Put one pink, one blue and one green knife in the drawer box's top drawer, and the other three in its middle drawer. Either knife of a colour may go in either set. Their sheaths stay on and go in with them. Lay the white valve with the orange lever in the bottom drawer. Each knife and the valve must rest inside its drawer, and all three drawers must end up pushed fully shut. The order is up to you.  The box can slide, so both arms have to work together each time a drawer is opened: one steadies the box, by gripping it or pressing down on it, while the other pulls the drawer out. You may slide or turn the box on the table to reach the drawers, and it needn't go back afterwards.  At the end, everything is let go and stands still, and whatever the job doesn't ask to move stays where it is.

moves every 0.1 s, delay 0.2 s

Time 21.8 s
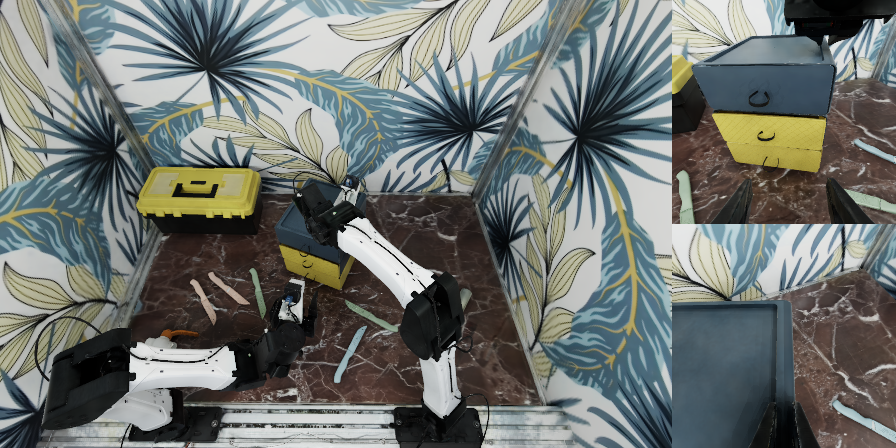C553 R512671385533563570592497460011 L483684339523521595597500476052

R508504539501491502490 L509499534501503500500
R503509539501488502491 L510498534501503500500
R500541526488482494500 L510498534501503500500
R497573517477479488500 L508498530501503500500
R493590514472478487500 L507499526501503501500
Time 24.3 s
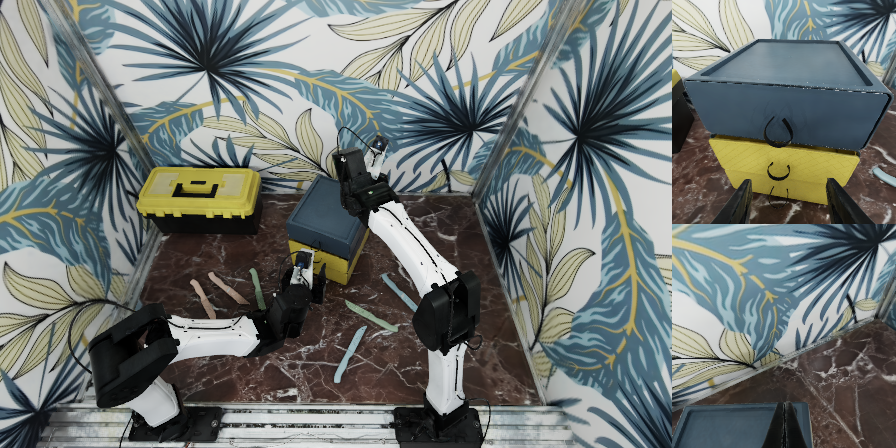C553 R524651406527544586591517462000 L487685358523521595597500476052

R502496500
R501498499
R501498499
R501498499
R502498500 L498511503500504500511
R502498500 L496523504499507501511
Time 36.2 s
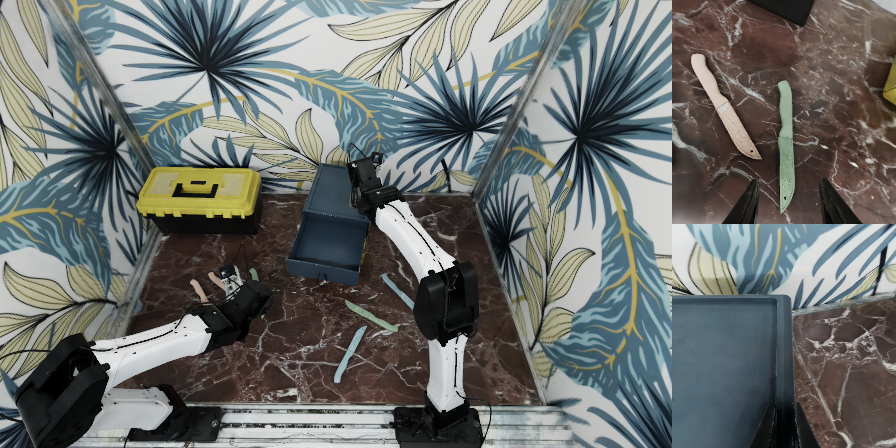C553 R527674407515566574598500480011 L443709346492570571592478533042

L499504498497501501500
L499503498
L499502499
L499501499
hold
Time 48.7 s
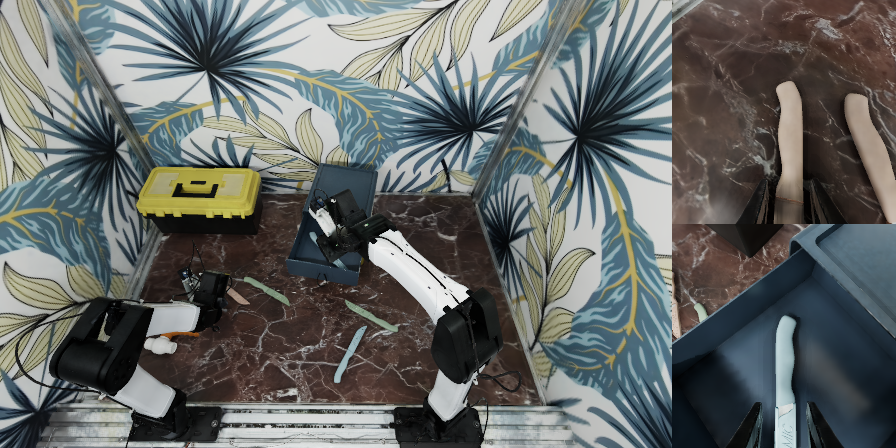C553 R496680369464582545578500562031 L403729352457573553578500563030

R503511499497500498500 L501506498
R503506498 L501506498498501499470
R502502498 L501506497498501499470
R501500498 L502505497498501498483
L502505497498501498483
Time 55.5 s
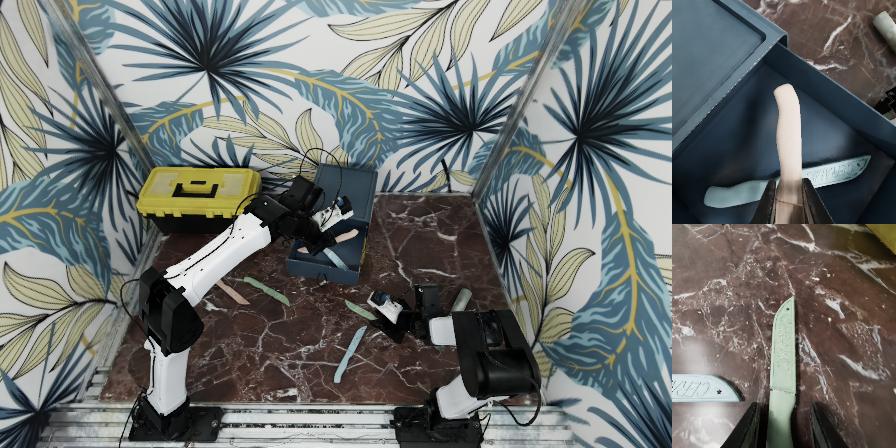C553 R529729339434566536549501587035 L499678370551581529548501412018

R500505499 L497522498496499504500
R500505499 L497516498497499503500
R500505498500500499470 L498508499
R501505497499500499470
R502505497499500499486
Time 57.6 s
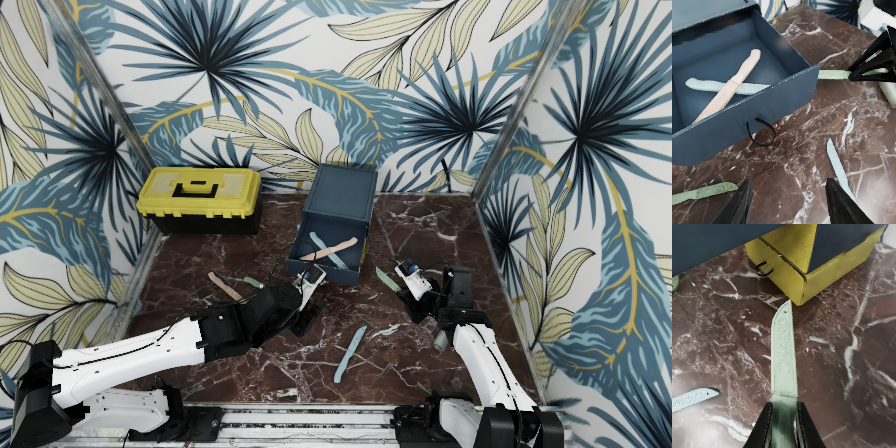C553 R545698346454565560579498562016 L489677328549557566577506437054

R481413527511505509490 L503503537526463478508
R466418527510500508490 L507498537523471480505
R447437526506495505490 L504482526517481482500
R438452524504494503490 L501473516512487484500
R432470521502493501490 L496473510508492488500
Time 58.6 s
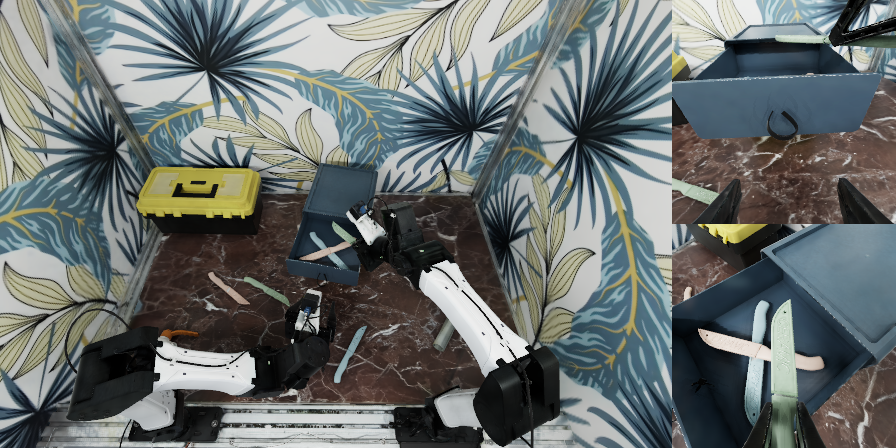C553 R512672364451568555575500566016 L491687333522523595597502477068

R475472511506498505490 L500491501
R486470508507499506490 L501493501
R492470506507500507490 L501495500
R492469506507500507490 L501498500
R492468507508499508490
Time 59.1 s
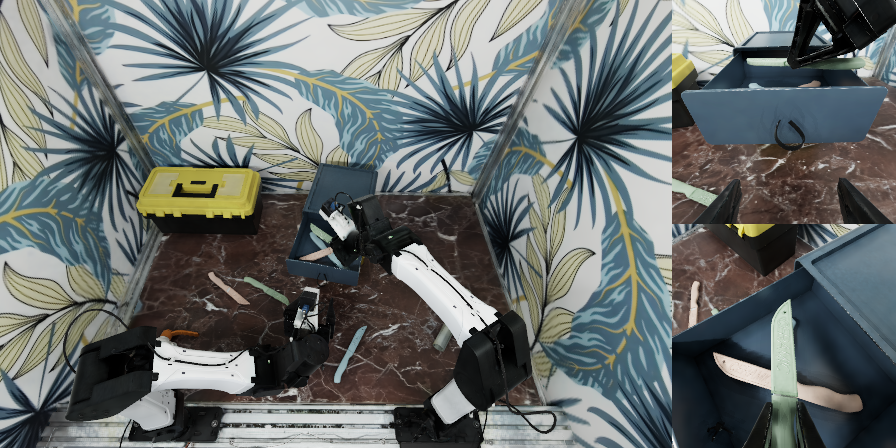C553 R500675366452572549571500570016 L490685334520521596598501480068

R491468507508499508490
R492471506508499507490
R493477504506499506490
R495483501504499505490
R497488499503499503490
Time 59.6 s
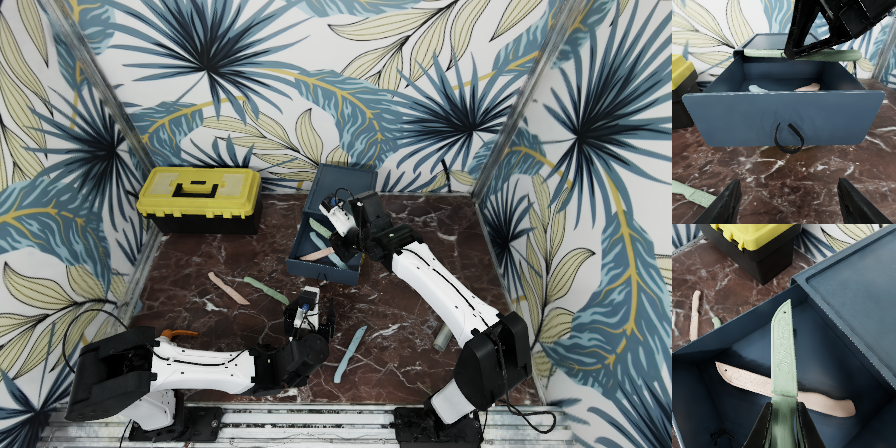C553 R499671368450569552572499569016 L490684334520520596598501480068

R498491498502499502490
R499495499
hold
hold
R501502500
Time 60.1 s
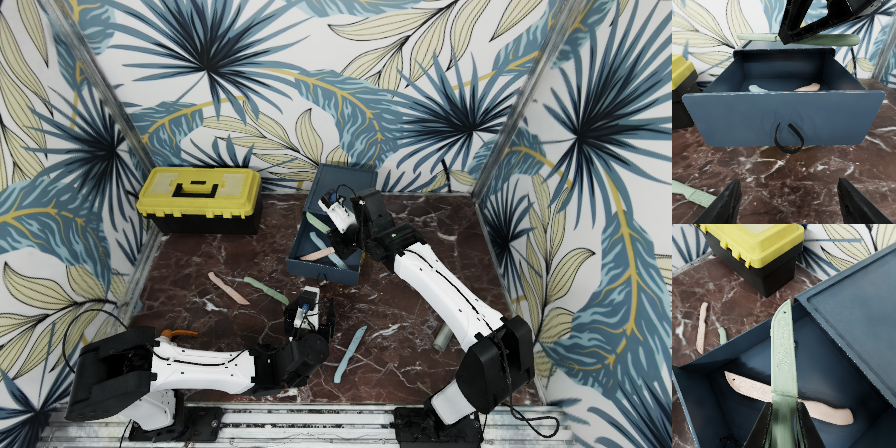C553 R498667368447566554571500570016 L490684334520520596598501480068

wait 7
R501510500497500497490
R501518500495501495490
R501528500492501492490
R501538500490501489490
R501543500488501488490
R502542499488501488490
R503536499490500489490
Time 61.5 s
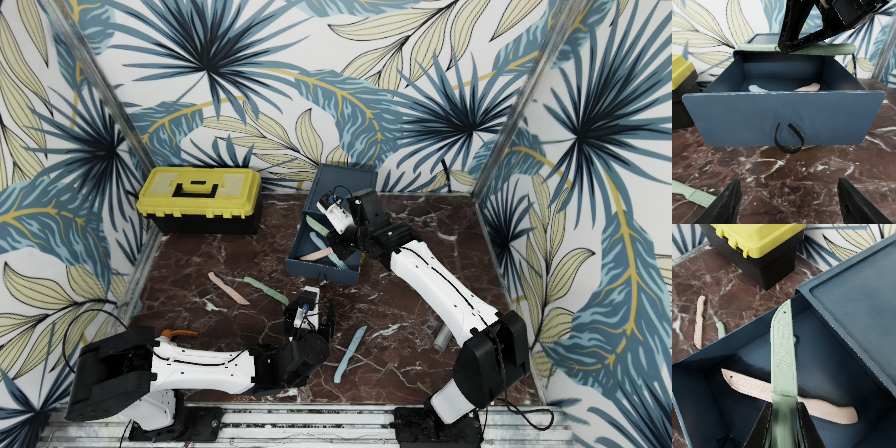C553 R498670368449569552572500570016 L490684334520520596598501480068

R503531499492500490490
R503523499494500492490
R502518499496500494490
R502514499497500495517
R502512499497500496517
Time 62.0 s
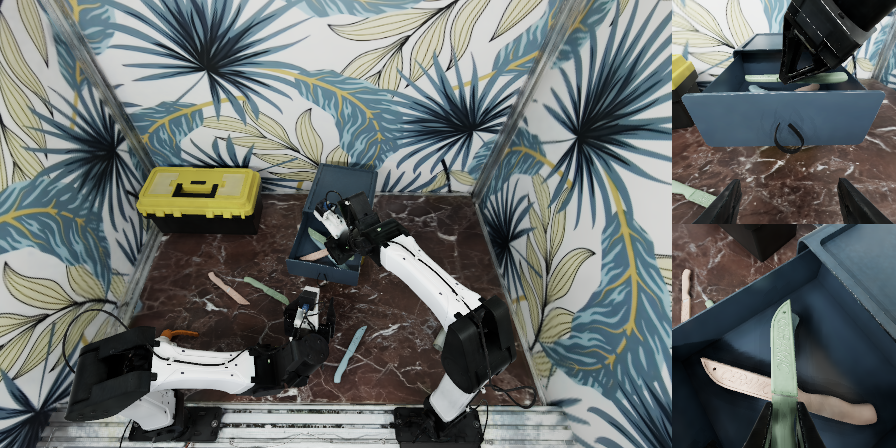C553 R498680368456578544572501569016 L490684334520520596598501480068

R502512499497500496514
R502513499497500496500
R502512499497499496500
R501510499498499497500
R501505499
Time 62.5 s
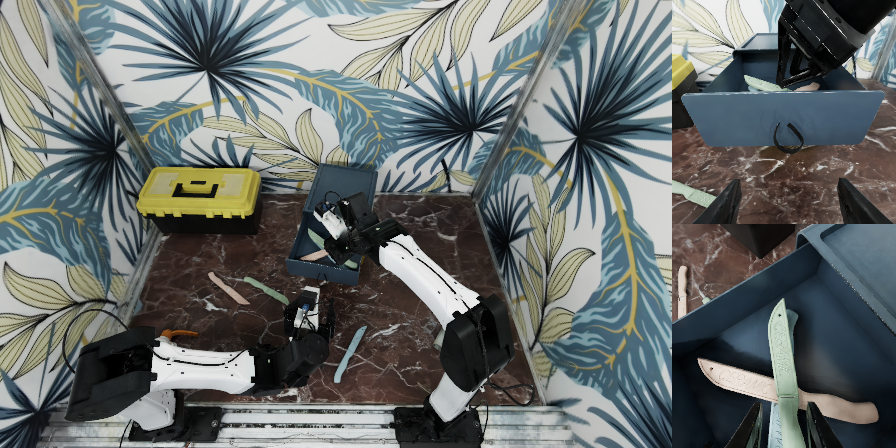C553 R498681368458580544572500569031 L490684334520521596598501480068

hold
R500487500504500504500
R500475500507500507500
R500456500513500514500
R500439500519501519500
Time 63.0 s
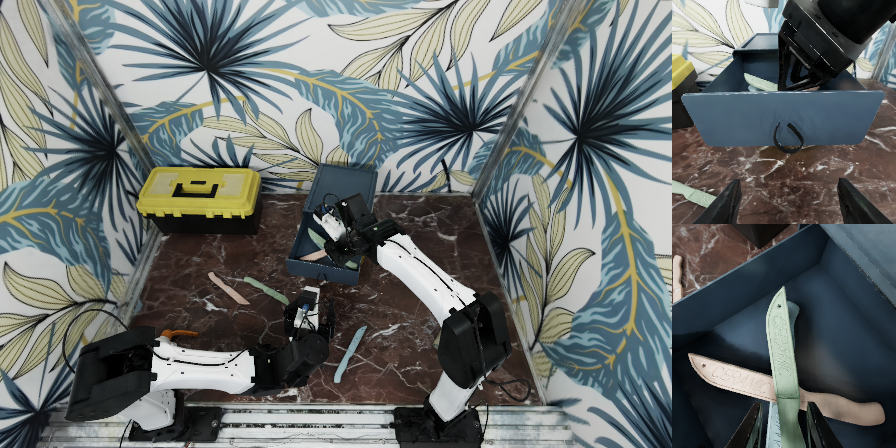C553 R499683368459581542572499570031 L490684334520521596598501480068

R511446514517513516500
R521460531513524512500
R532481545506535507508
R540491552502542504508
R543492556501545504508
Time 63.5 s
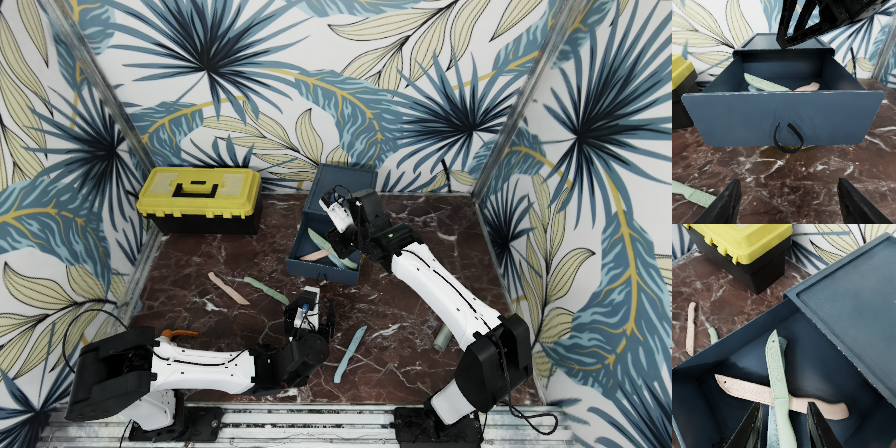C553 R500668371455567559578498562032 L490684334520521596598501480068

R545494554501546503500
R549497551500547503506
R551499548499547502500
R548508544499542502505
R545516541499536501500
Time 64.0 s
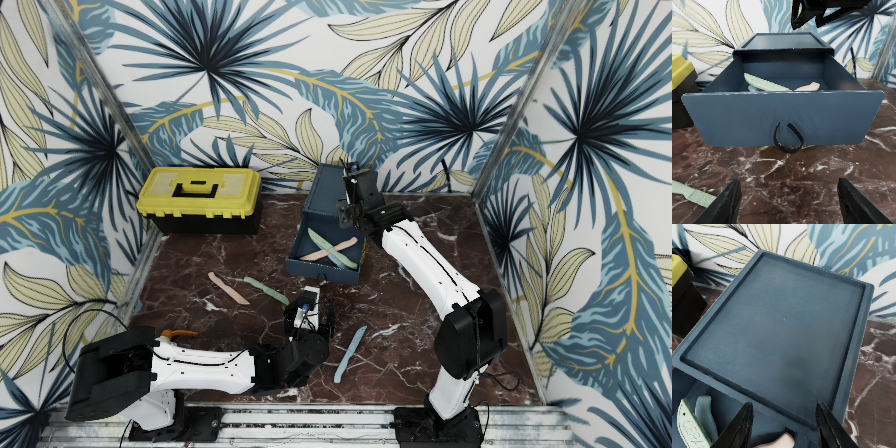C553 R513665391488566574598499517044 L490684334520521596598501480068

R535525527499525501500 L501500511
R524527518499516501500 L503500523
R516523510500509501500 L506499538
R511521509502506501500 L512499547
R509518508502505501500 L519495553501503498500
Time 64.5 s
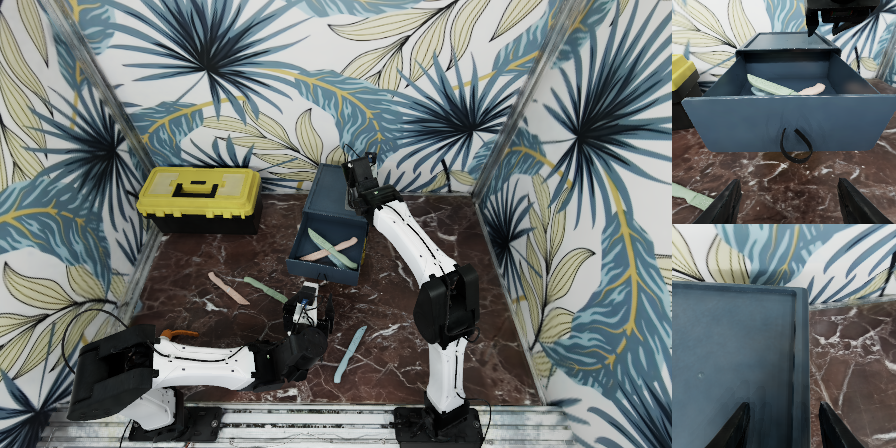C553 R523672404512568573599499486048 L489685339518521596598502481068

R509512507502505501500 L523492556501504497500
R509512503500504500480 L524492557502505497500
R510512502499504500480 L524492559502505497500
R510512502499504500461 L523492558502505497500
R506513501498503500471 L523493557502504497500
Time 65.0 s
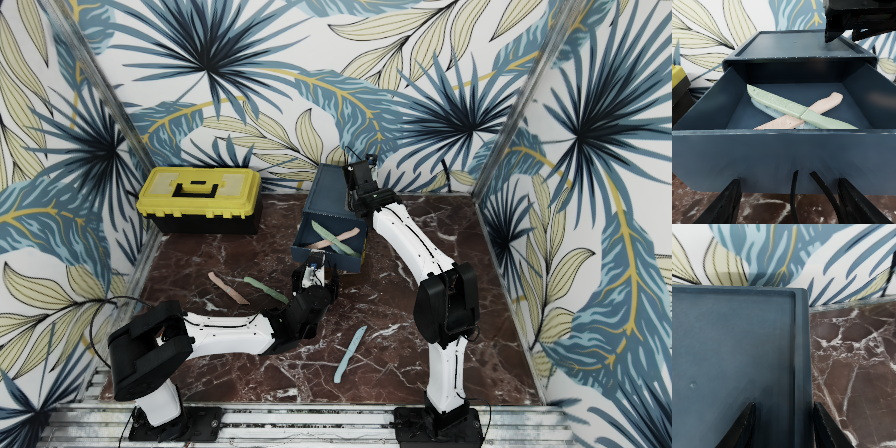C553 R524674406512566574599500484034 L492686361516523596599502483068

R500512500498501501490 L521493549502504498500
R501513498497501500491 L519495542502504499500
R501506498497500500490 L515497533501504500500
R501500498497500500490 L513498527501503500500
L511499523
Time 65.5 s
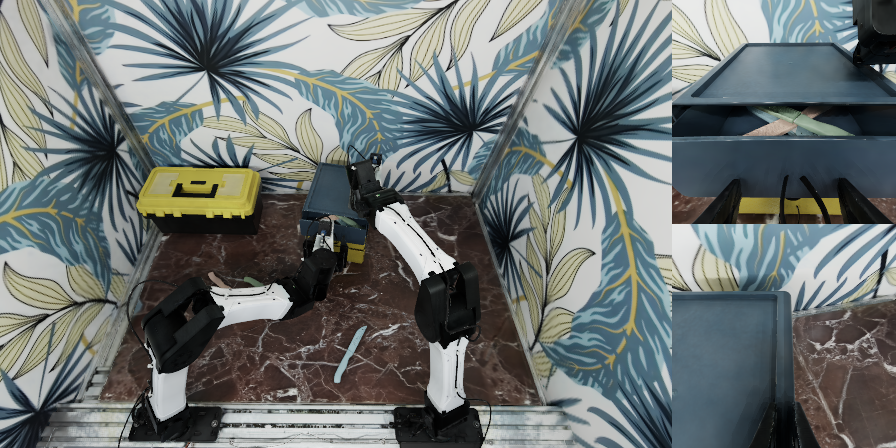C553 R526674407515564575598500481011 L497685380518521596598500482068

R499501498497500500490 L510500522
R499501498 L508501516
R499501498 L506501510
R499501497 L505501506
R499501497 L505501506
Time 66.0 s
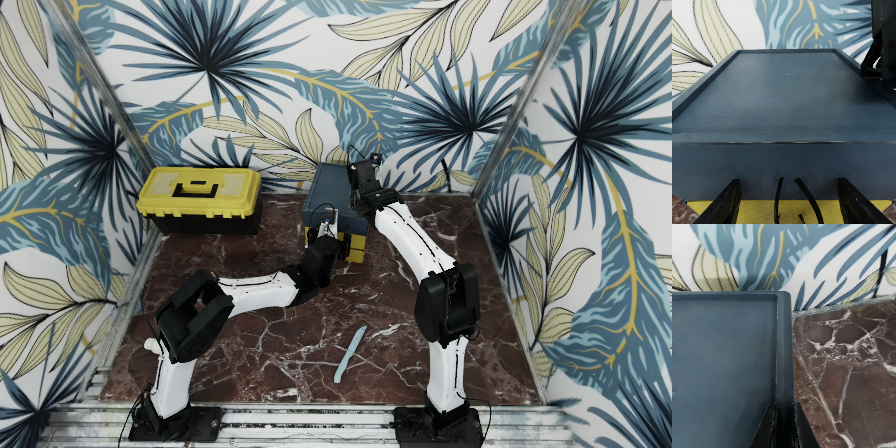C553 R526674407515565575598500480011 L500685389519521596598500481068

R500501497 L502501494500501499495
R500500496 L498500482500501499495
R501501496 L493505461500500499487
R501500496 L488505444500500499490
R501501496 L492512448501500496493
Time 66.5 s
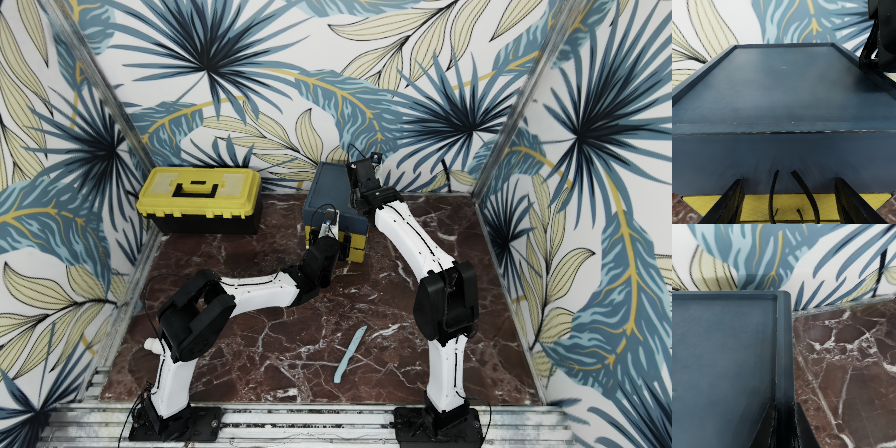C553 R526674407515565574598500480011 L500688387519523595598502480061

R501500497 L494519463503498493500
R501499498 L493525482503496492500
R501499498 L492530491502495494500
R500499498 L494521495501496495500
L495508496501497495500
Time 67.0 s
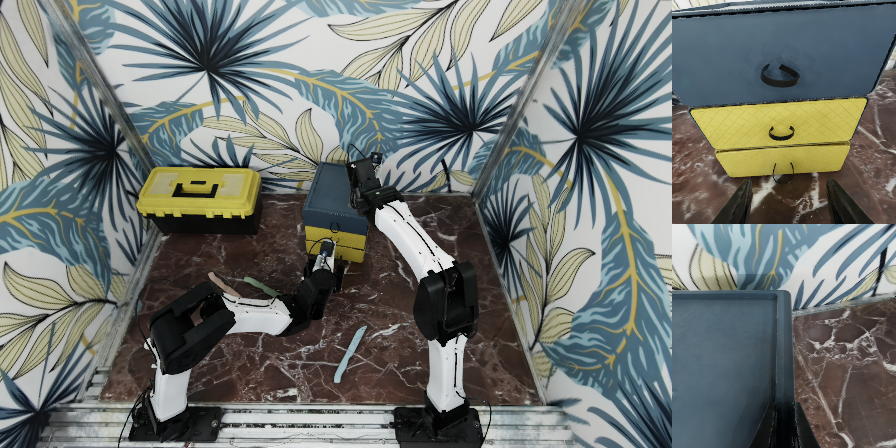C553 R526674407515566574598500479011 L498699372522526594597504476052

L496497497502497495500
L496495497502497495500
L496497496502497496500
L496498496501497497500
L496499497501498498500
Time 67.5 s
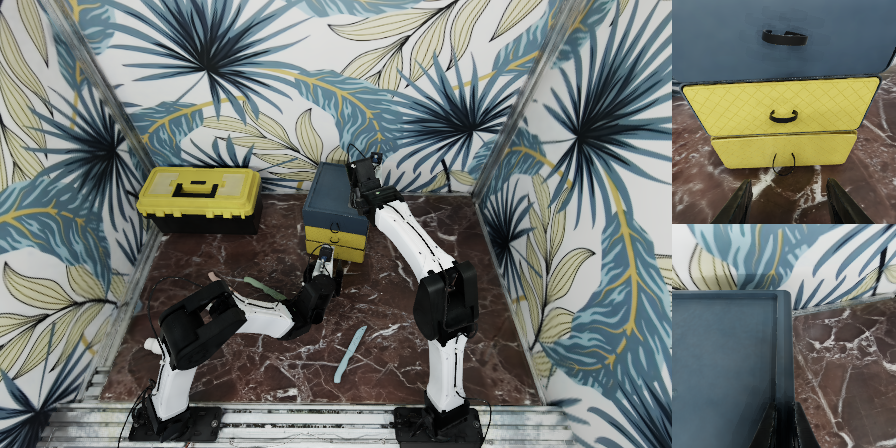C553 R526674407515566574598500479011 L497703372521526594597502477052

L498499497
L500498497
L501498498
L502497499
L501498500
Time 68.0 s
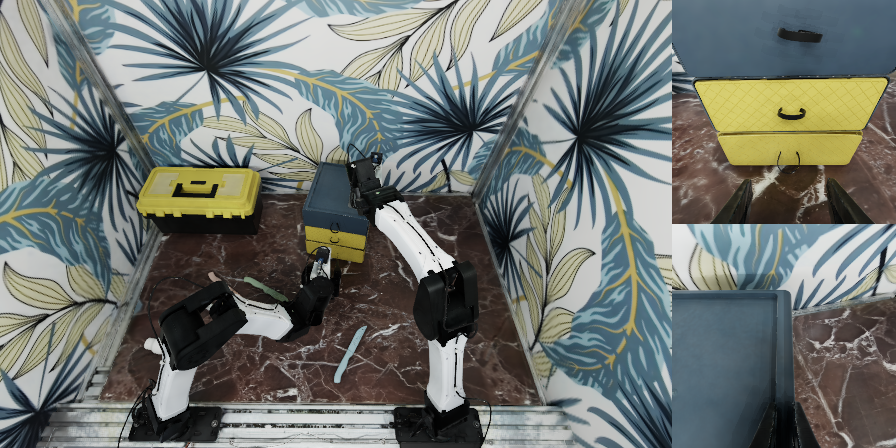C553 R526674407515566574598500479011 L496704371519525595598501480052

L500498500
L500498500
hold
L500498500
L500498500
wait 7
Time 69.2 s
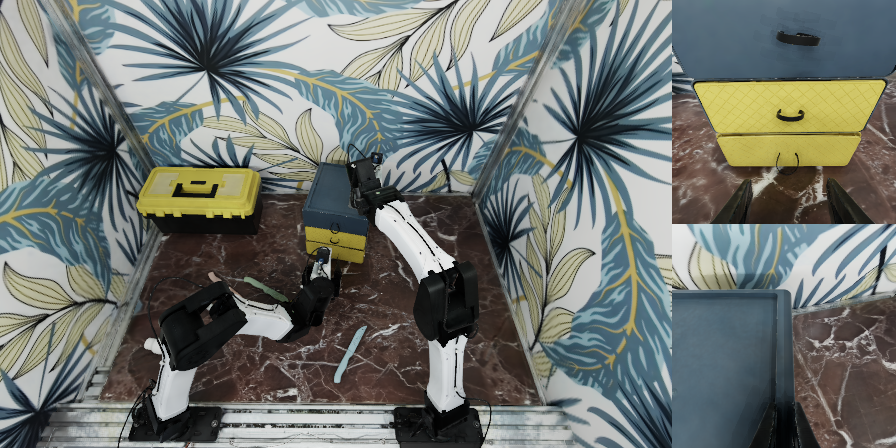C553 R527674407515566573598500479011 L496703371520524595598500480052

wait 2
L502500509
L505499519
L508498530
L510499539
L508510537
L507520531497501505500
